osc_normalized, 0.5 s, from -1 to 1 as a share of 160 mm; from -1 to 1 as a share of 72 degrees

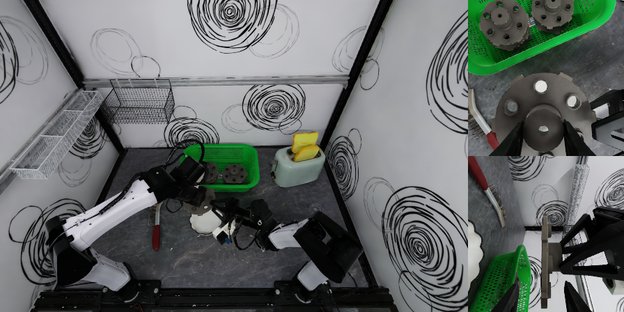R 242 12 177, 36 93 -3, 2 2 100, 48. L 267 72 212, 42 -19 -89, -41 -91 0, 43. Camera -148 -69 882, 67 1 -74, 0 -100 -1

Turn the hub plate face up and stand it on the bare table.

[0.000, 0.007, -0.002, -0.003, 0.002, 0.004, 0.08, 0.000, 0.000, 0.000, 0.000, 0.000, 0.000, 1.00]
